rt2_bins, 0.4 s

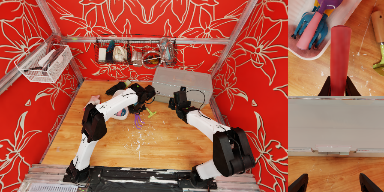R 417 -241 135, 78 -16 -61, -20 -98 0, 80. L 349 50 118, 24 25 -94, 40 -91 -14, 20. Camera -98 -34 794, 65 3 -76, 4 -100 -1

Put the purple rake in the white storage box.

0 128 128 128 128 128 128 34 162 156 131 164 137 95 255
